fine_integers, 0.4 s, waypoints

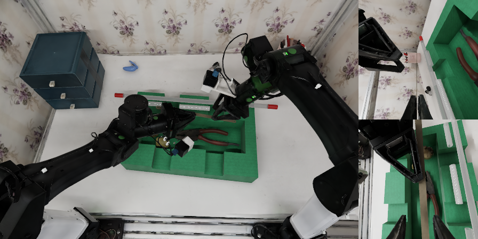R 315 -83 212, -7 64 -76, 97 -13 -20, 34. L 314 -11 188, 37 -89 -26, -22 19 -96, 1. Camera 5 -5 748, 47 5 -88, 2 -100 -4
31539,-8301,21189,-19451,-15796,-5014,3400,31357,-1096,18808,-6167,23012,-18040,124

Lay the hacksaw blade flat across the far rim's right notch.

31563,-7887,20206,-19303,-15374,-4628,3400,30924,-1491,17843,-5937,23551,-18025,0
